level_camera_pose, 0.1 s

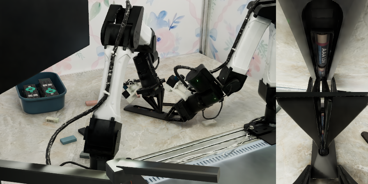R 121 622 1230, -70 61 37, 47 0 88, 43. L 78 608 1251, 33 93 -18, 46 0 89, 0. Camera 639, 1 40 92, 100 -1 0
R530655557430561537547500588043 L520652563533593482546500589000

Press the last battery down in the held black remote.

R530655557430561537547500588032 L519653563532593481546502589000
